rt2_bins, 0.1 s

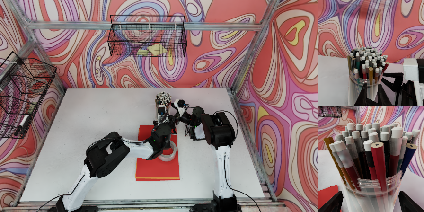R 497 -110 98, 52 85 0, 85 -52 0, 84. L 436 -90 163, 100 -5 0, -5 -98 17, 15. Camera -131 -46 894, 63 -2 -77, -2 -100 1

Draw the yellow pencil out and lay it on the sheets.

0 128 128 128 128 128 128 38 128 128 128 128 128 128 214
